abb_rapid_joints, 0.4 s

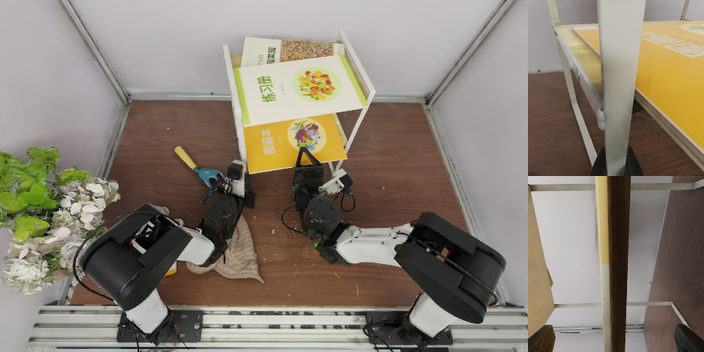R joints 49 107 41 66 44 89, 379 -43 162, 100 10 -2, -2 -2 -100, 93. L joints -36 105 26 69 -19 -3, 379 103 101, 95 -28 -16, -29 -96 1, 11. Camera 9 58 769, 47 0 -88, 1 -100 1
T_ROB_R: MoveAbsJ [49.3,106.8,40.7,66.3,43.7,88.8], vmax, fine, tool0;
T_ROB_R: g_MoveTo 93.0;
T_ROB_L: MoveAbsJ [-35.8,104.9,26.2,69.4,-18.7,-3.0], vmax, fine, tool0;
T_ROB_L: g_MoveTo 11.4;

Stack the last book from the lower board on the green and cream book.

T_ROB_R: g_MoveTo 31.8;
T_ROB_L: MoveAbsJ [-35.7,105.7,26.8,69.5,-18.7,-2.7], vmax, fine, tool0;
T_ROB_L: g_MoveTo 5.1;
